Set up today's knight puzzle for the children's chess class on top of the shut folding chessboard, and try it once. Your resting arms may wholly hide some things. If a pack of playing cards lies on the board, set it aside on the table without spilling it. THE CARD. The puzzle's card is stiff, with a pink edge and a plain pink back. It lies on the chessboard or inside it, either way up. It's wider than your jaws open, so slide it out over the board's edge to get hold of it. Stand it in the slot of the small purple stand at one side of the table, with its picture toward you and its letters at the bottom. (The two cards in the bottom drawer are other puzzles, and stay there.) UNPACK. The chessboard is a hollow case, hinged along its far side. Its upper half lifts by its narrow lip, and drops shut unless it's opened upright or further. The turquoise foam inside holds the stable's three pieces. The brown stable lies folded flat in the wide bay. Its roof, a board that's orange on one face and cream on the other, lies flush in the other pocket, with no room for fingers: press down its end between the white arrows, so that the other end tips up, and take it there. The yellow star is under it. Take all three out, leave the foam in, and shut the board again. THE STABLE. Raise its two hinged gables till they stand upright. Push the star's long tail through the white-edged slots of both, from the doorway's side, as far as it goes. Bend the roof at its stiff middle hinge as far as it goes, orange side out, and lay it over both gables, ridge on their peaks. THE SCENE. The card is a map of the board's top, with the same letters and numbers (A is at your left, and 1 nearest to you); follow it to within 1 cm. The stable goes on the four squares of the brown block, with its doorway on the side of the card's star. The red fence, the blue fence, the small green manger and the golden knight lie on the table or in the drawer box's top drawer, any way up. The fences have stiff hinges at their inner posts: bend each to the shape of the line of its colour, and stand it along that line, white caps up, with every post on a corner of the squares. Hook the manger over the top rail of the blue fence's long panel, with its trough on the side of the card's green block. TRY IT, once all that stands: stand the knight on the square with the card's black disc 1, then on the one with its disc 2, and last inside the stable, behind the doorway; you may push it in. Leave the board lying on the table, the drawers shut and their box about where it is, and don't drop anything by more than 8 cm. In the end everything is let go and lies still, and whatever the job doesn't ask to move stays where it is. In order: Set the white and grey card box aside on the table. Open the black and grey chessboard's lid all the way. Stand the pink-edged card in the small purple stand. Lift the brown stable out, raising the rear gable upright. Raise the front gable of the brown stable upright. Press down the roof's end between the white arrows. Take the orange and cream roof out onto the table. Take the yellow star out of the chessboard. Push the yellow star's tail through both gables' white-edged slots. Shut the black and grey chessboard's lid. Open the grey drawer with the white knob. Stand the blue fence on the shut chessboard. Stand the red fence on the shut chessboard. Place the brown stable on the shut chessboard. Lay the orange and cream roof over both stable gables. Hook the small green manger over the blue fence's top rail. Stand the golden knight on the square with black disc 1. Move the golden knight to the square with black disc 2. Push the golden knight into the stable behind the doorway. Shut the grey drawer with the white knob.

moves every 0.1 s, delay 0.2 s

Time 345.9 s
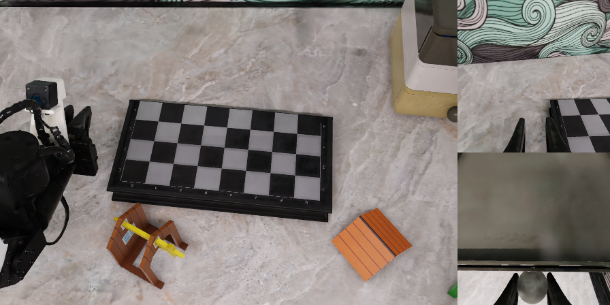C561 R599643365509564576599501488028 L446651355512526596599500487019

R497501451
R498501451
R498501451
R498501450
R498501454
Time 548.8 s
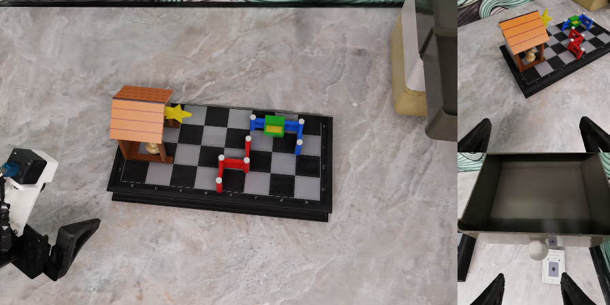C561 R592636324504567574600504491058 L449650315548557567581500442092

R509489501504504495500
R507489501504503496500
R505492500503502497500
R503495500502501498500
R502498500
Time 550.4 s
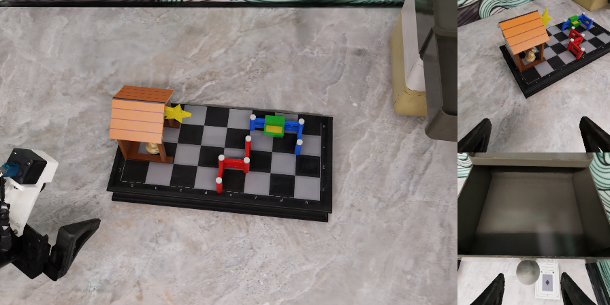C561 R596639332509564576599499489058 L449650315548557567581500442092

R504504548
R505495552504501500500
R505492553505501500500
R505493552505501500500
R504494548504500500500
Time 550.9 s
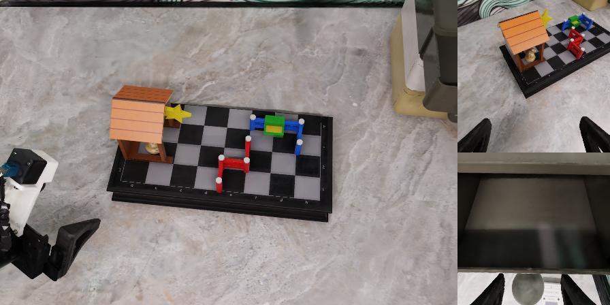C561 R598643349509566574599500488058 L449650315548557567581500442092

R503496542503500499500
R501497533
R500499526
R499501520
R499502517
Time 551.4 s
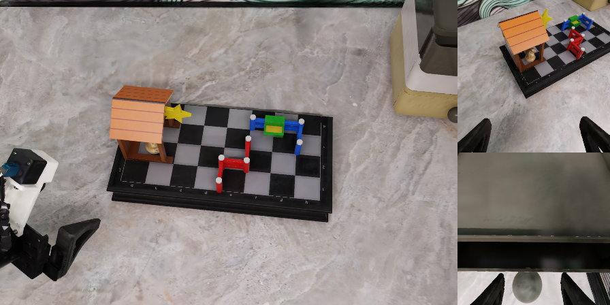C561 R600642364510564576599499488058 L449650315548557567581500442092

R498503513
R498503510
R497504507
R497504505
R496504505
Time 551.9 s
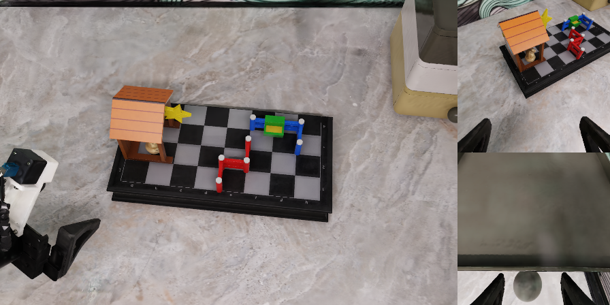C561 R601641368510564576599499488058 L449650315548557567581500442092

R497505505
R497504505
R497504504
R496503503
R496502502
R497501501
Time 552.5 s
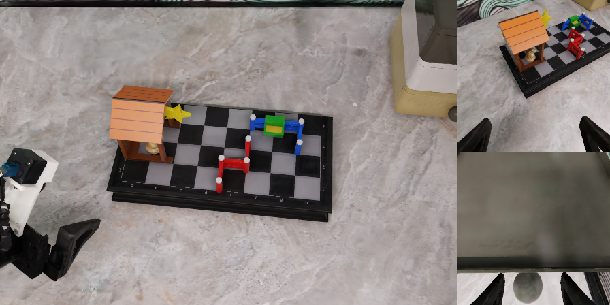C561 R601642369511564576599499487058 L449650315548557567581500442092

R498500501
R498500501
R498500501
R498500501
R498500501
R498500501
R498500500
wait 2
R499496495
R498492490
R498486482
R499480474
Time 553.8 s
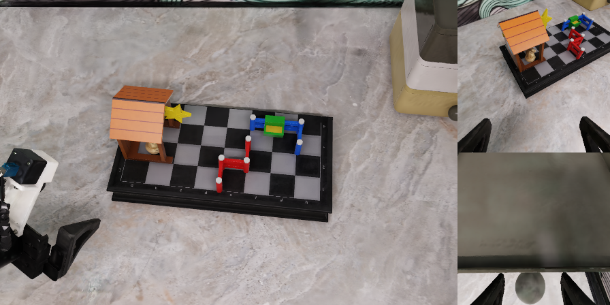C561 R601642369510564576599500488058 L449650315548557567581500442092

R492477462495500500500
R486481451488499499500
R476492440479497499500
R470496433473495498500
R467501425469495497500
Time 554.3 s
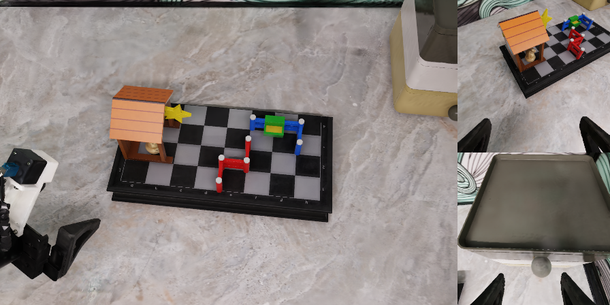C561 R594632362504564577600501494058 L449650315548557567581500442092

R467506418466495496500
R467518412464495495500
R469525410463495494500
R476530415465496494500
R484528422469498494500
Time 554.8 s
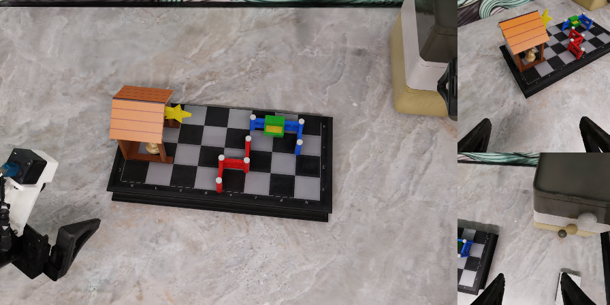C561 R574631342493583556599502510058 L449650315548557567581500442092

R494523434474501493500
R499521443478502493500
R505518452482503493500
R509516459485504493500
R513511466488504493500
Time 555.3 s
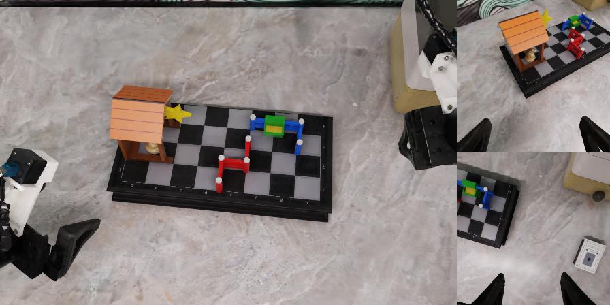C561 R562637327489593535598504518058 L449650315548557567581500442092

R515508471490505493500
R516506474491505493500
R516506475492504494500
R516506476492504494500
R516506476492504494500
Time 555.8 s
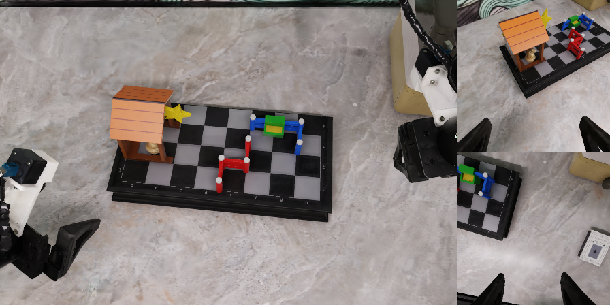C561 R562638325490594532598505517058 L449650315548557567581500442092

R514505478493503494500
R511505482493502495500
R507504487495501497500
R504503492496501499500
R502502496
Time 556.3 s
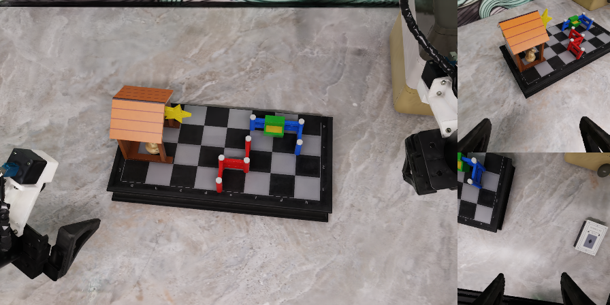C561 R565639319495596527599501515058 L449650315548557567581500442092

hold
hold
R499500502
R499500502
R499500502
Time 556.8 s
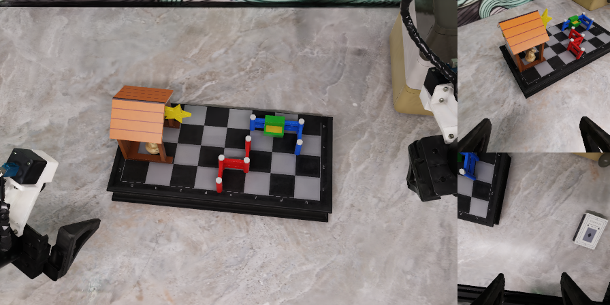C561 R566640318496597525599500514058 L449650315548557567581500442092

R499500502
R499500502
R499500502
R499500502
hold
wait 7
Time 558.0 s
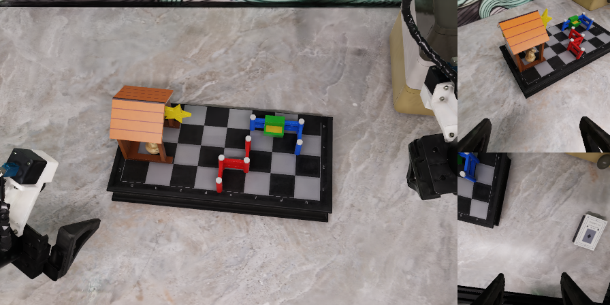C561 R565640319496597526599500514058 L449650315548557567581500442092

hold
hold
hold
hold
hold
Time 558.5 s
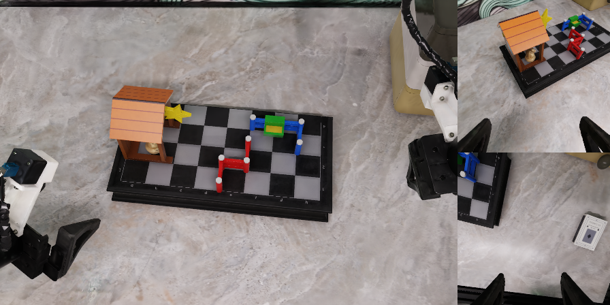C561 R565640319496597526599500514058 L449650315548557567581500442092

done
